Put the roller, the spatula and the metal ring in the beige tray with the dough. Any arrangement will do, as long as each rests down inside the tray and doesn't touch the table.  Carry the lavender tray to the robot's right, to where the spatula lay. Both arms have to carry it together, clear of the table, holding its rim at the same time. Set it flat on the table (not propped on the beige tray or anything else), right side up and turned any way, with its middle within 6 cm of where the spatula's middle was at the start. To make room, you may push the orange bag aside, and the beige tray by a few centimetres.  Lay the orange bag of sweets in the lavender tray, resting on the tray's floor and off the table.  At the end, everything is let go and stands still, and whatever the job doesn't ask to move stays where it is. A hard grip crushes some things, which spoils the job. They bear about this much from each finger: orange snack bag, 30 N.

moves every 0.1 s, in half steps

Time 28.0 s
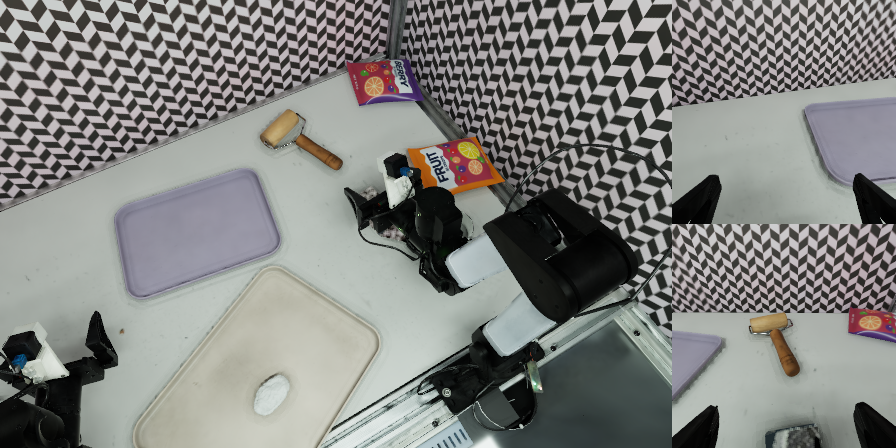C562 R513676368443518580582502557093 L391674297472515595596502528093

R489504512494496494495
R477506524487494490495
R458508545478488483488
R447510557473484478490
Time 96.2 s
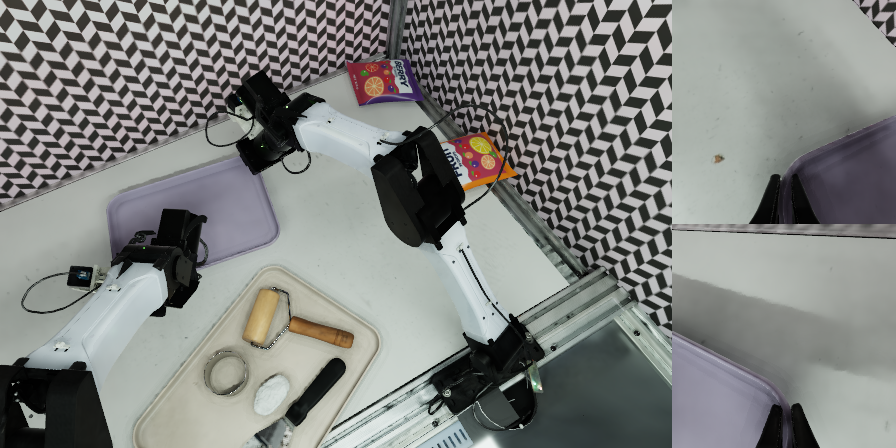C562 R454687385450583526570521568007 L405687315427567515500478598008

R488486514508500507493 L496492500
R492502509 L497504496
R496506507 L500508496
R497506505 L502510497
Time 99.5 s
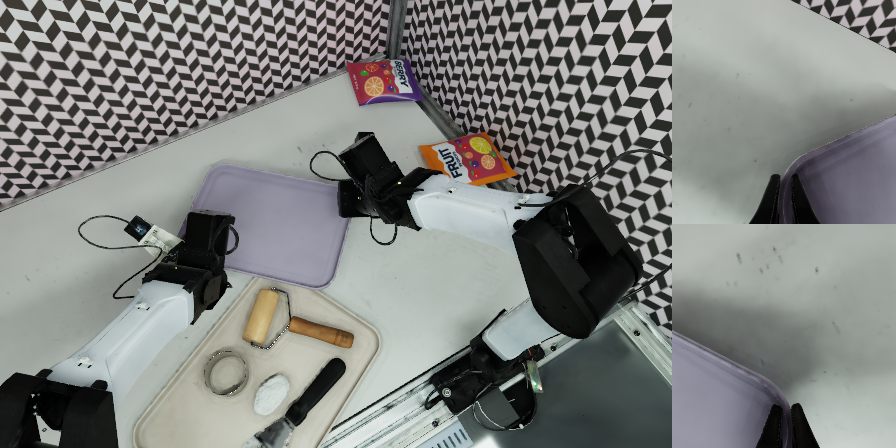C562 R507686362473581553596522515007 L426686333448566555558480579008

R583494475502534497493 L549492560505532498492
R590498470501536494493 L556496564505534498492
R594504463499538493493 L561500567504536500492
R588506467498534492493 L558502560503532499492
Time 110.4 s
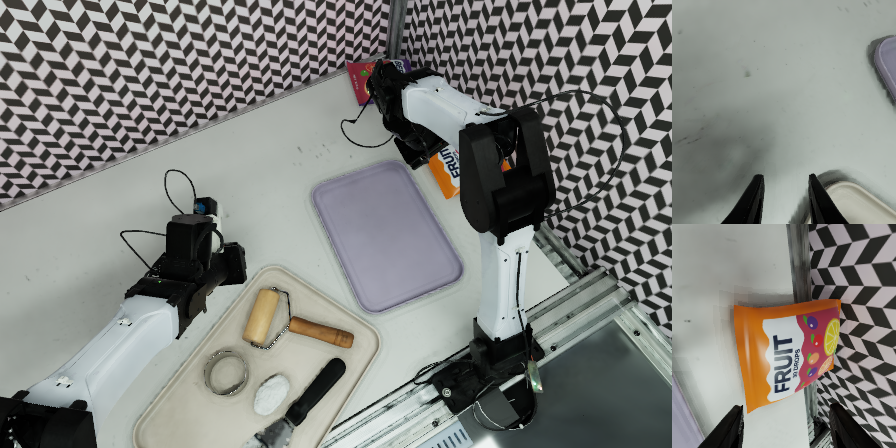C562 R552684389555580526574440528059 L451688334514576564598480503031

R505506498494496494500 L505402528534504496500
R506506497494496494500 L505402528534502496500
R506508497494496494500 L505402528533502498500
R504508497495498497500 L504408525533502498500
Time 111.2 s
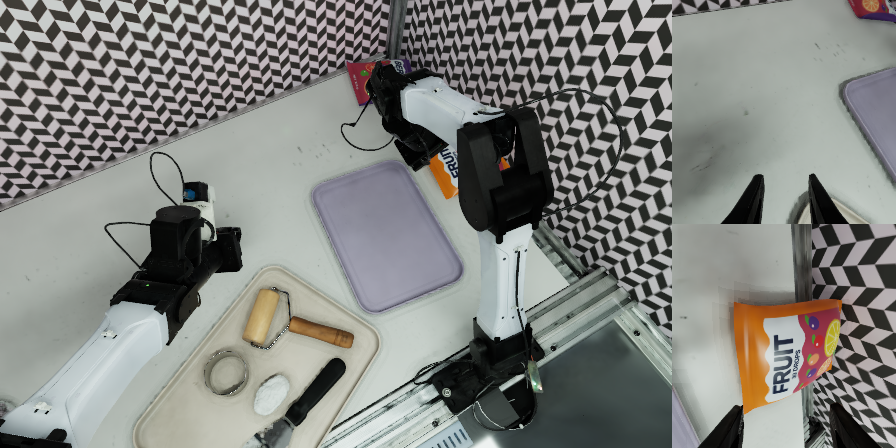C562 R552685389556579525572439531059 L451675338515565575598479498031

L503504499
L501504498
L501504498
L501504498
L501504498
L498504499
L498504499
L498504499
L501504498
R499510502 L501504498
R499520502
R499534502 L498504499
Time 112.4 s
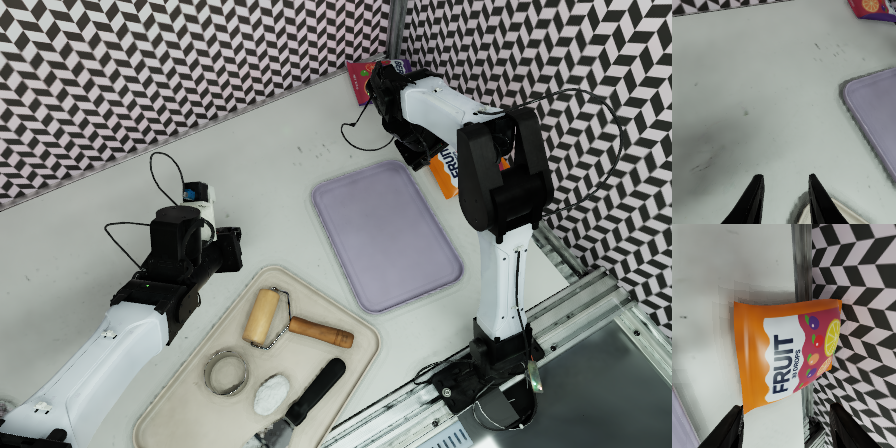C562 R552685389556579525573439531059 L451676338515565575598479498031

R497544501
R498548499
R500546500
R500540500
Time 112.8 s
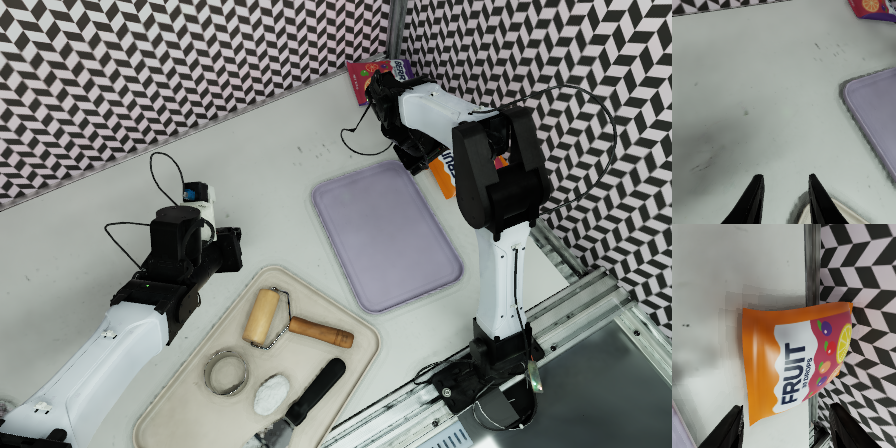C562 R552689390556579525572439531059 L451676338515565575598479498031

R500536500
R499536497
R499534497
R500536496
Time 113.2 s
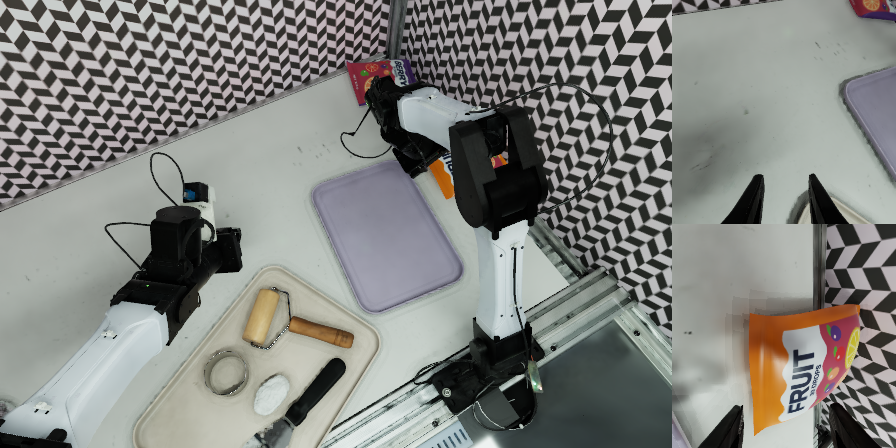C562 R552692390556579526573439531059 L451676338515565574598479498031

R502530497
R500524496
R500520496
R500518496
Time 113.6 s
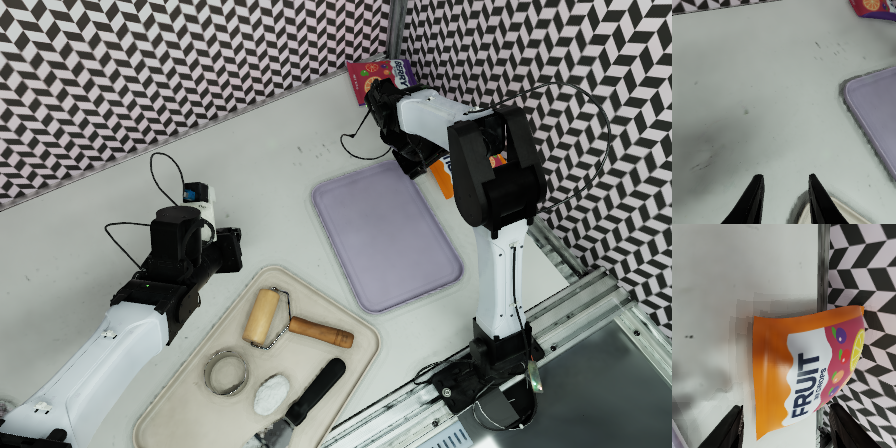C562 R552693390556579526573439531059 L451676338515565574598479498031

R500518496
R500518496
R501516494
R502512497
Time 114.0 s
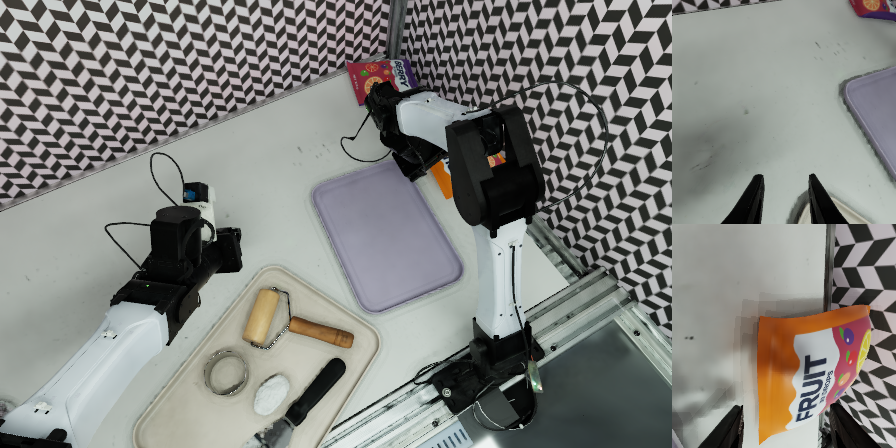C562 R552695390556579525572439531059 L451676338515565574598479498031

R501504498
R499500502
hold
R511498504504500489500
R520496509510500478500
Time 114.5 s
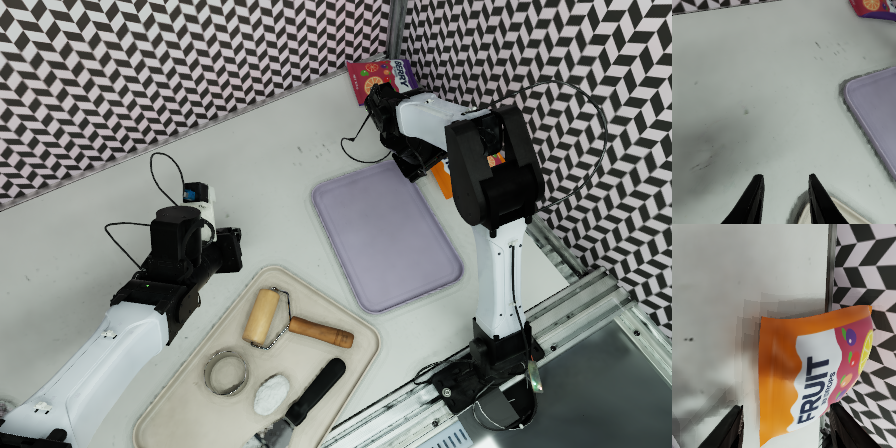C562 R552695390556579525572438531059 L451676338515565574598479498031

R532494513513502468500
R537490516517502461500
R532492516518500460495
R528494516521500459495
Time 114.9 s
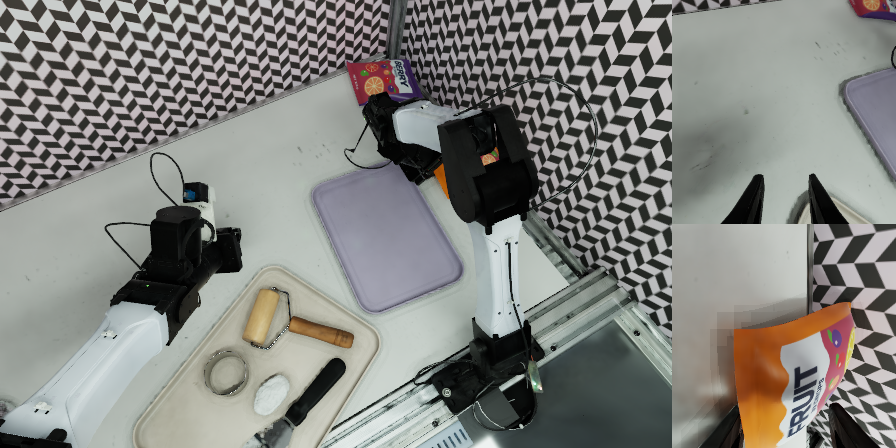C562 R557696391567569529563427528058 L451676338515565574598479498031

R533494519517500466492
R541494521515502474492
R531494515510502483492
R522492510506502490492
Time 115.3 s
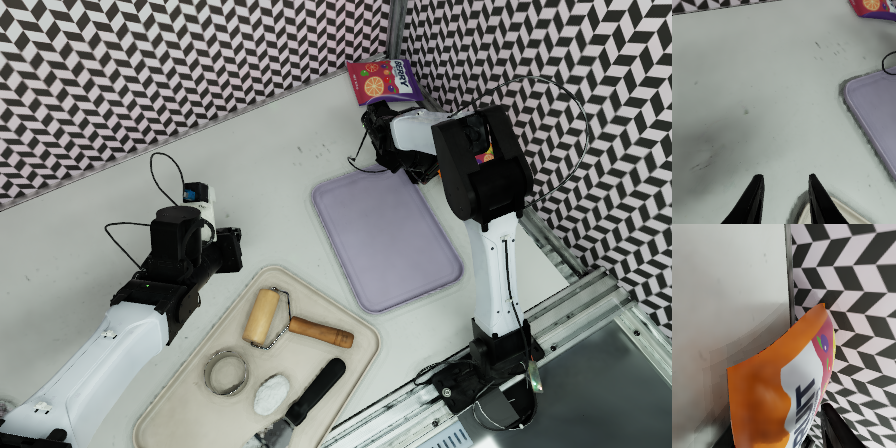C562 R560697393575558533553418523045 L451676338515565574598479498031

R512492507503500490492
R507492504502500492492
R503494502501500494492
R503496502501500494492
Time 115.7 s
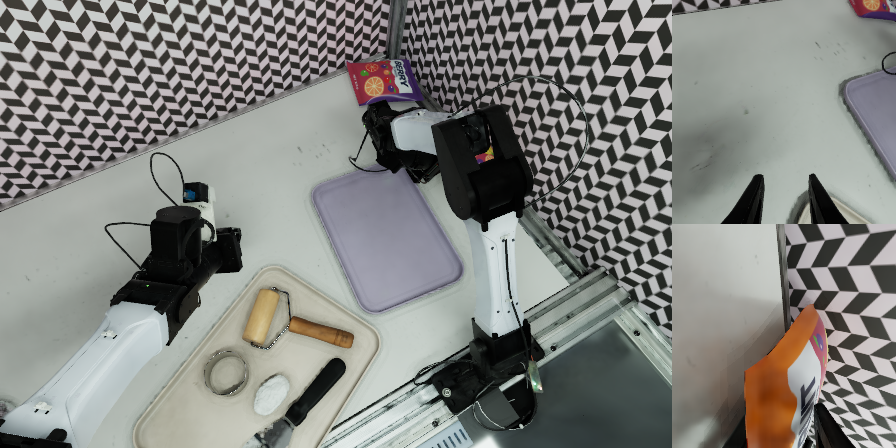C562 R561696393575556534552417522037 L451676338515565574598479498031

R502498501500500496492
R500498500500500496492
R500498500499500497492
R500500500499500497492
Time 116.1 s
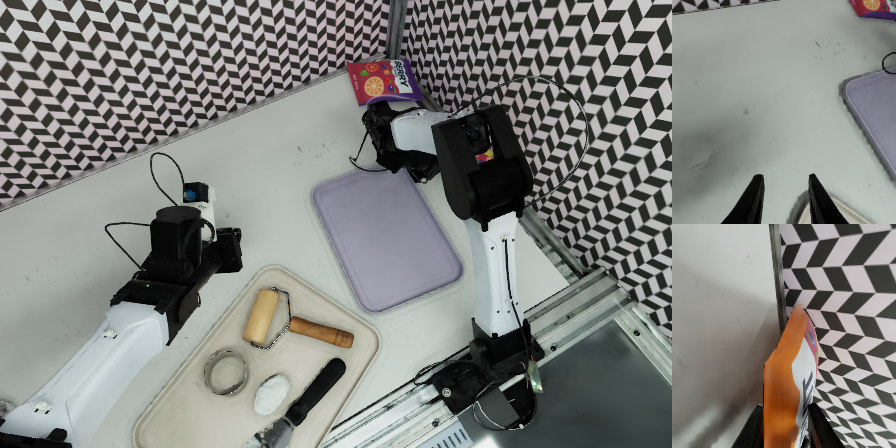C562 R561695393577554534550416521028 L451676338515565574598479498031

R497490498500500500492
R491480495497500501492
R481458489499500502492
R469434485498500503492
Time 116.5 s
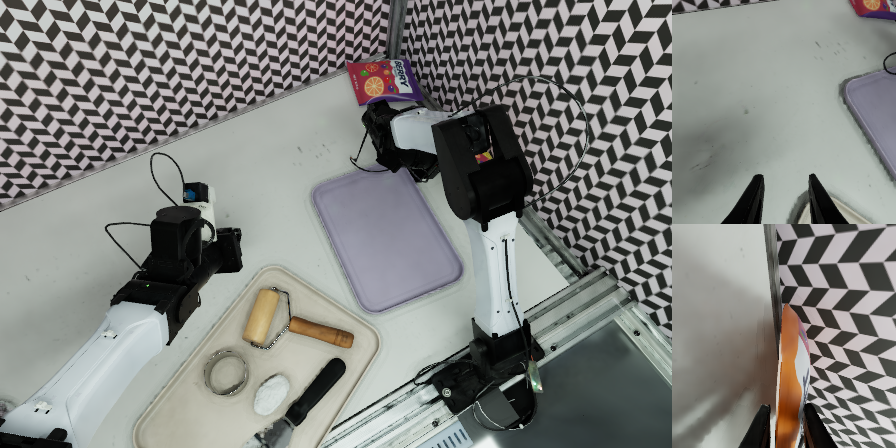C562 R561694393578553533548415523022 L451676338515565574598479498031

R457408483502500505492
R447384479504500505492
R443372475508502507492
R446364470507502504495
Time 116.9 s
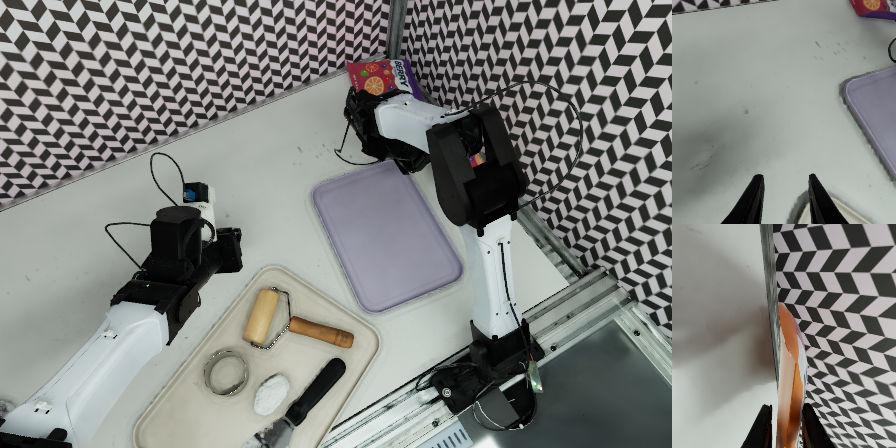C562 R552684391576556533550417525021 L451676338515565574598479498031

R470392472506504501506
R493422475
R509446480
R510454487
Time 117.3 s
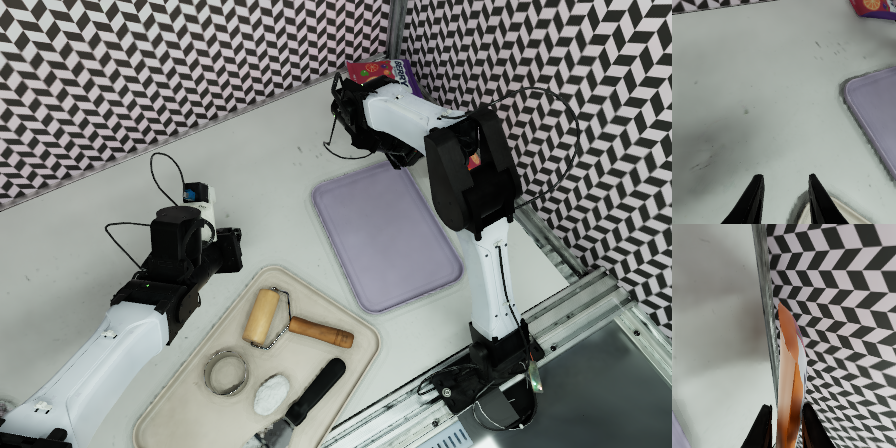C562 R548678388576556532550417525021 L451676338515565574598479498031

R508454493505502498500
R506456497507502499500
R504458500507500499500
R503464504509500500500
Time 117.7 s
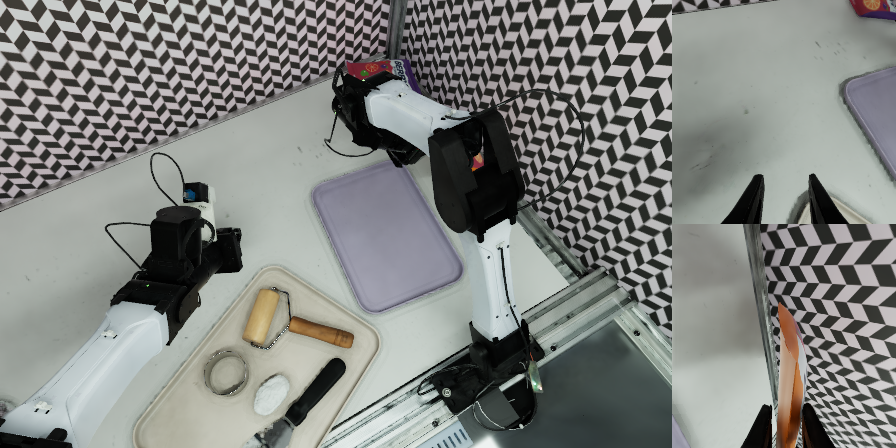C562 R549674388576556532551417523021 L451676338515565574598479498031

R503478504
R503492504
hold
hold
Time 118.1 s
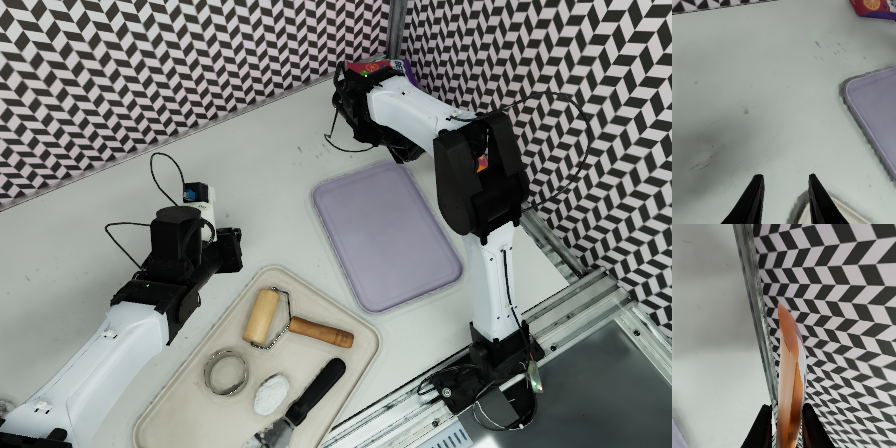C562 R549671388576556533551417522021 L451676338515565574598479498031

R501502503
R501504503
R499504502
R500506500
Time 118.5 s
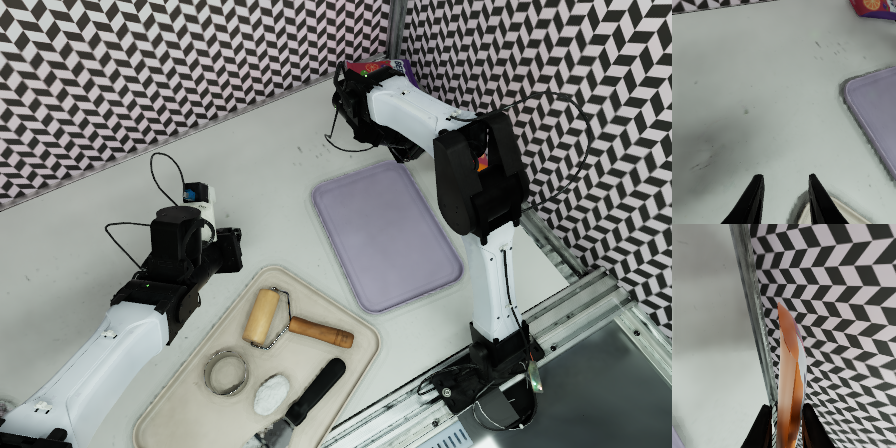C562 R549671388576555534550416521021 L451676338515565574598479498031

R500506500
R500506500
R500506500
R492506486498490499500
R483506472498482499500
R477504455498468499500
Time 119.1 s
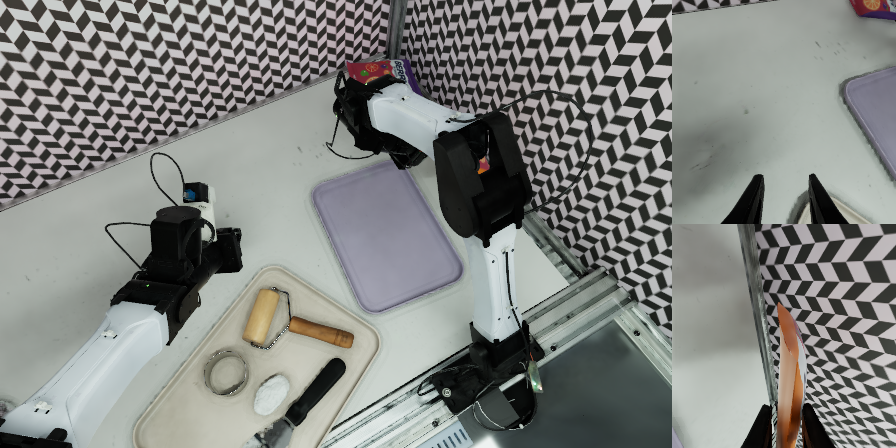C562 R549674385576554535548416525021 L451676338515565574598479498031

R464490450502456501500
R457482450504448505500
R455482458507446504500
R455488461505446503500
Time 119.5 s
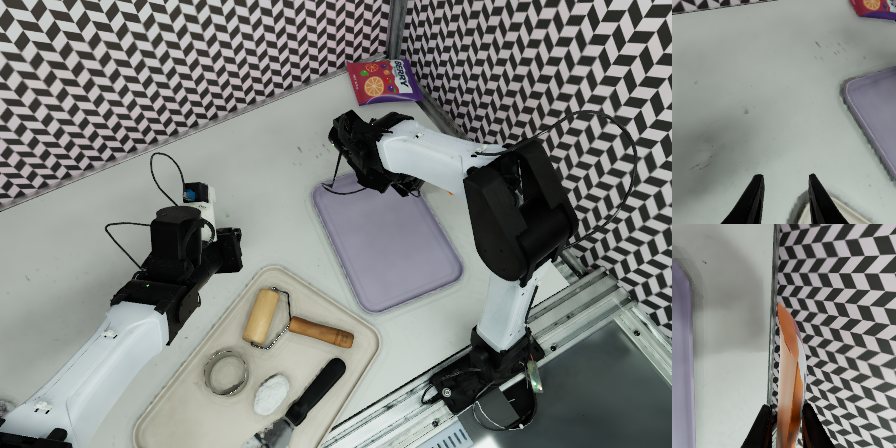C562 R545672375567555550543417535021 L451676338515565574598479498031

R453494462503444502500
R451494461503444502500
R449494460503444504500
R447494459504444505500
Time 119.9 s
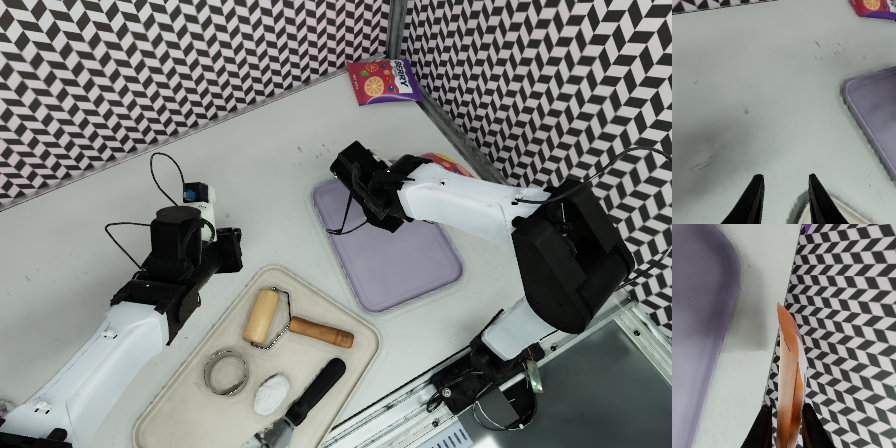C562 R541672365550553568529416545021 L451676338515565574598479498031

R445498455502444505500
R443502454499444506500
R441504453498442508500
R442504456498442508500
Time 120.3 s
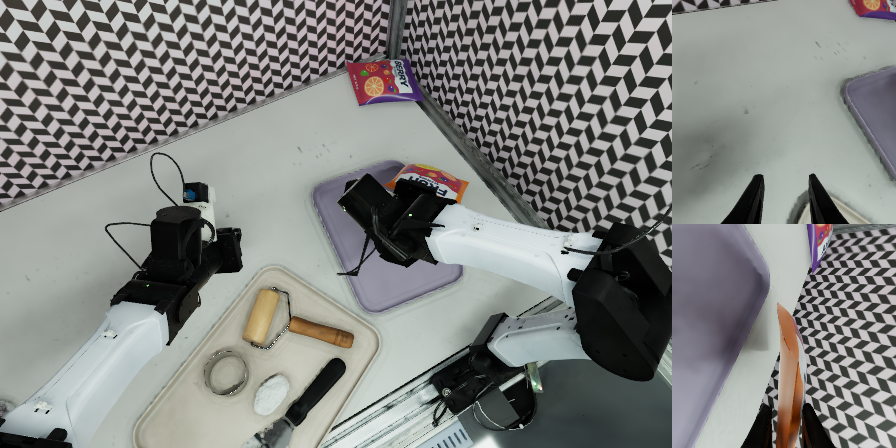C562 R536671356531553579516415550021 L451676338515565574598479498031

R444504457498442508500
R444504464499440506500
R445504467499440506500
R446504470499438506500
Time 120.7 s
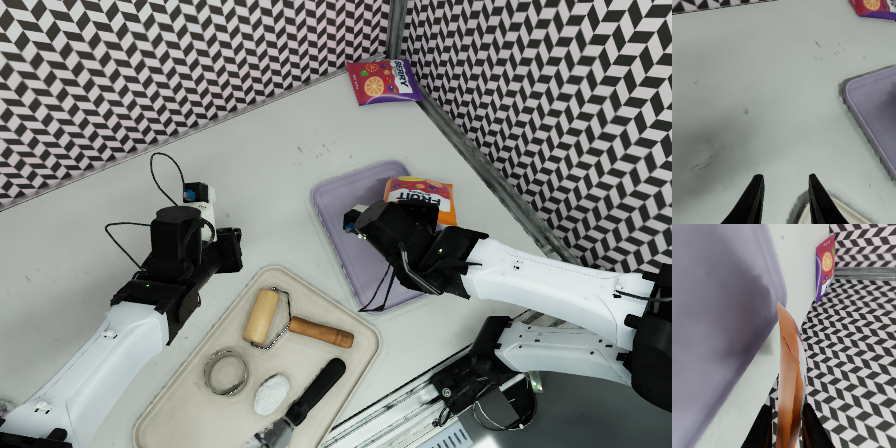C562 R533672350513553584505415553021 L451676338515565574598479498031

R444502473498438508500
R448500482498450508500
R447500484498450508500
R450500488500450509500
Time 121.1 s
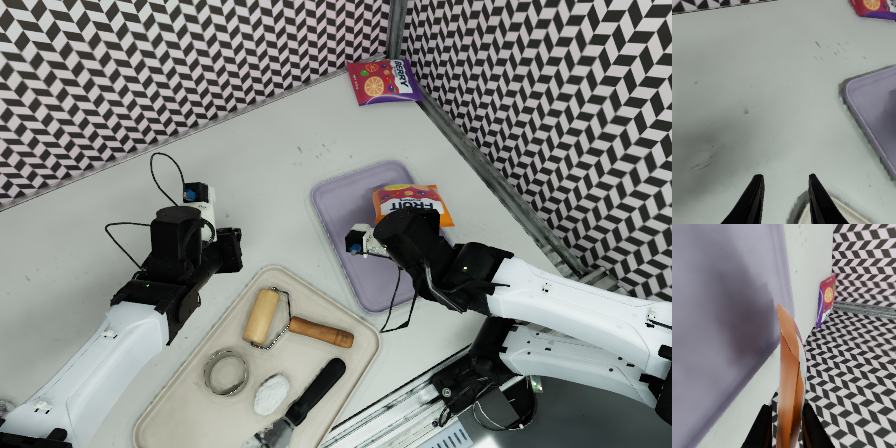C562 R530673346494555583491417554021 L451676338515565574598479498031

R454500488501454510500
R454498488501450510500
R450496488503444511500
R453494490503450511500
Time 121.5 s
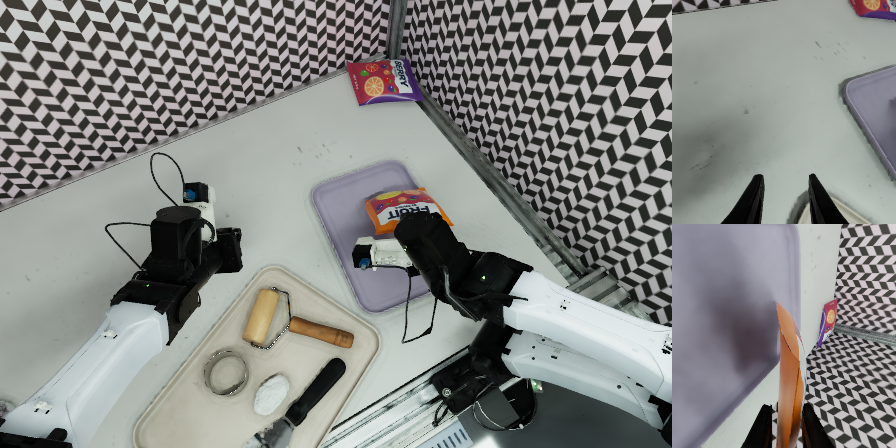C562 R529675344481557580482418554021 L451676338515565574598479498031

R452494491503452511500
R448494494505454512500
R454492497507462513500
R454486497507470513500
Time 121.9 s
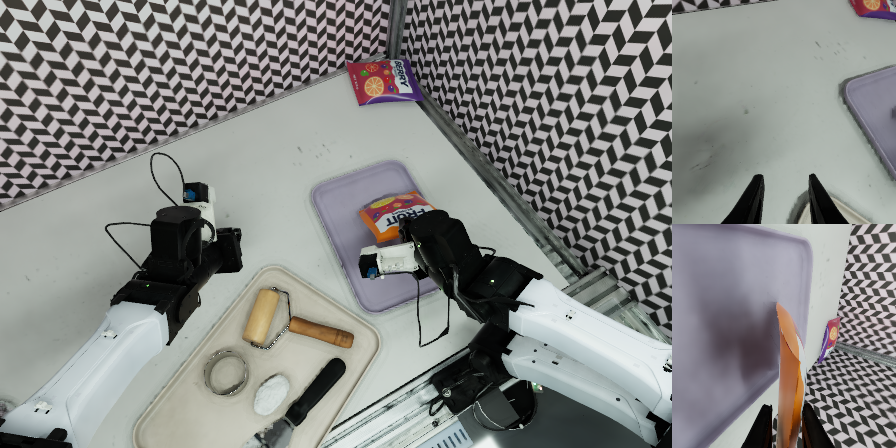C562 R528678343472559576474419553021 L451676338515565574598479498031

R455476498507476516500
R458474501509480517500
R461474503509482517500
R462474502509484517500
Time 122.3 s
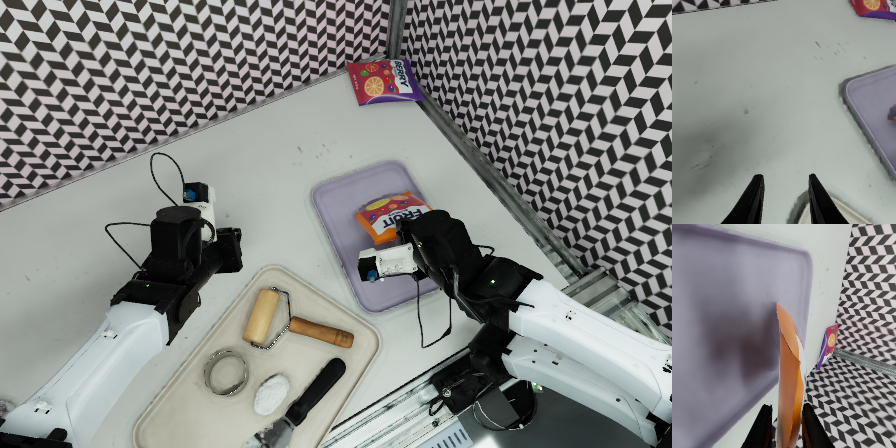C562 R527677342469558575473419552021 L451676338515565574598479498031

R469476503507486516500
R476480502507490513500
R483484502504494509500
R490490501503498506500
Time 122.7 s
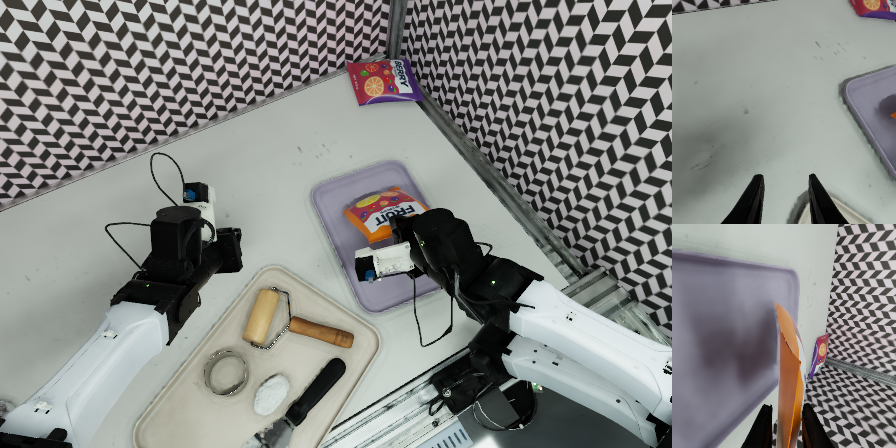C562 R523675342462555575475416548020 L451676338515565574598479498032

R496496503
hold
hold
hold
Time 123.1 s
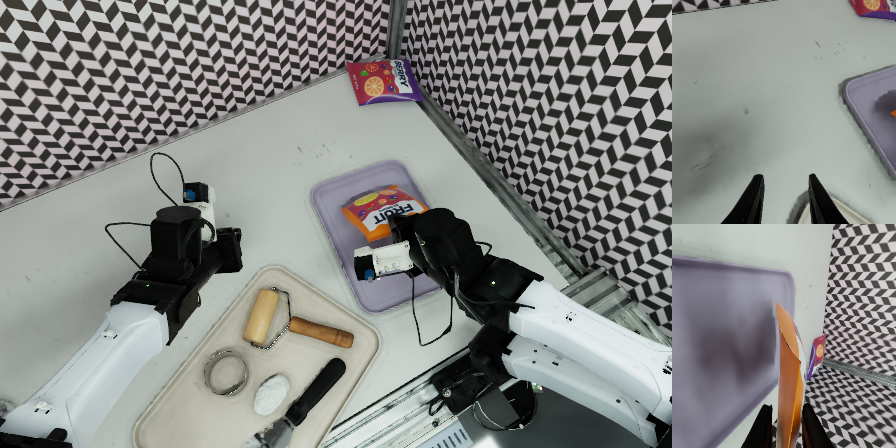C562 R523674343461553575476415547020 L451676338515565574598479498032

hold
R503516499
R500532500
R502542497
R503542495
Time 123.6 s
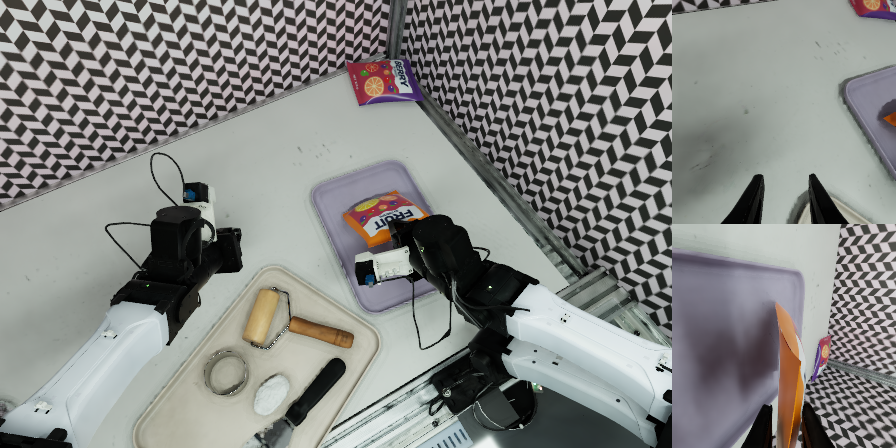C562 R524680342461554575475416548020 L451676338515565574598479498032

R503528495501500503517
R500522496503500504517
R503532490497500498530
R504540489491500495519
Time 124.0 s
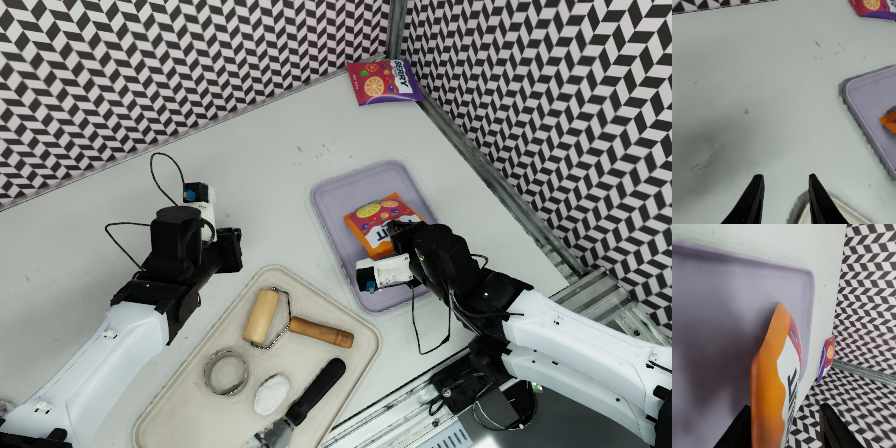C562 R524684341461553575475415547050 L451676338515565574598479498032

R501548494479500488528
R498550499469502485519
R500550500458502481510
R496528503455502482500
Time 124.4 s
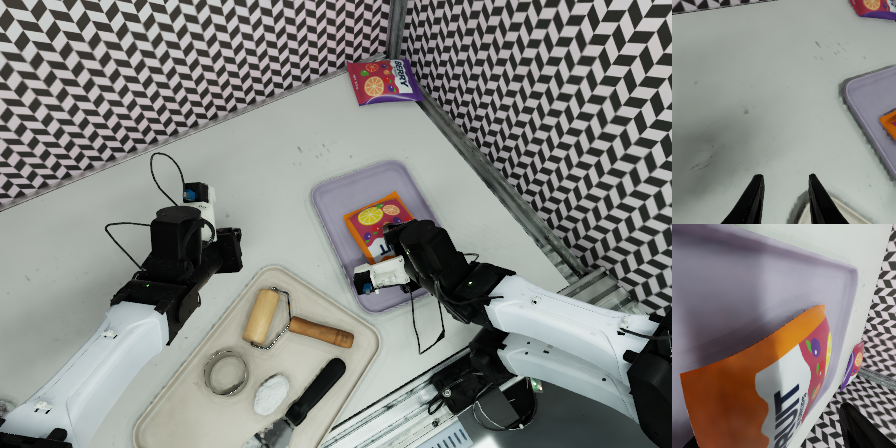C562 R524692341467567566468426559073 L451676338515565574598479498032

R501514489454500481500
R507518472450500479500
R521528450451500477500
R533534438453500478500
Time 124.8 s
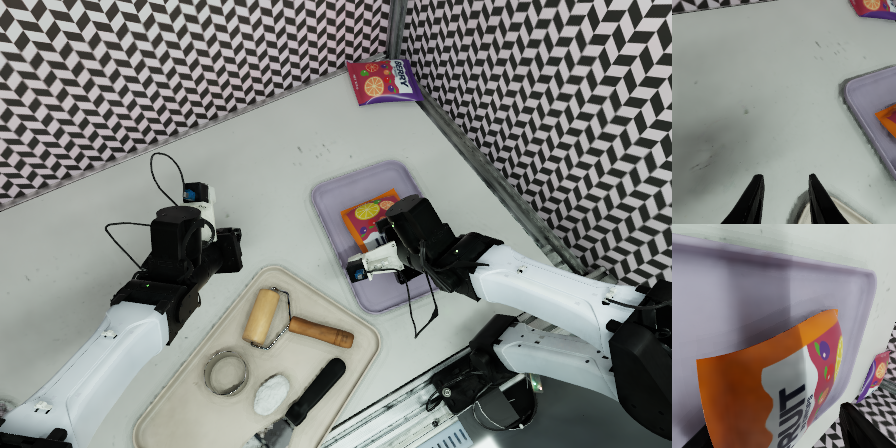C562 R523692341472579554463439570073 L451676338515565574598479498032

R539516435462500481500
R538494437473500487500
R533450441482502492500
R532424443483502493500
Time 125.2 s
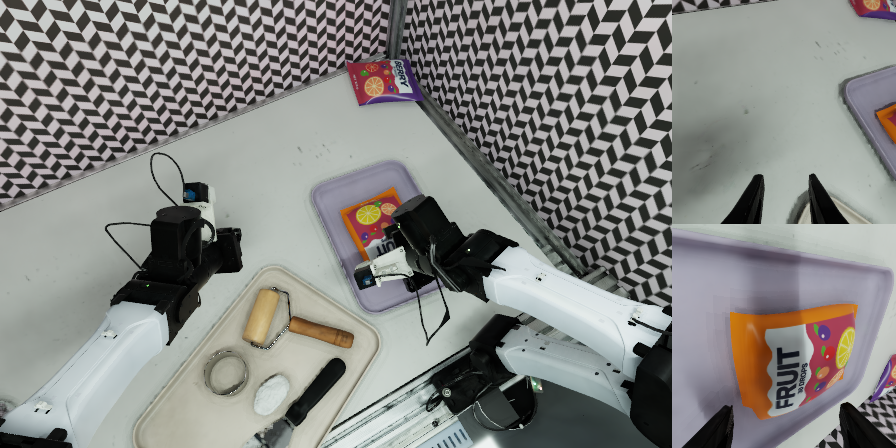C562 R526687336473583549462444574073 L451676338515565574598479498032

R533414441483502490500
R540416442481502485500
R541460447479502481500
R541496456479504481500
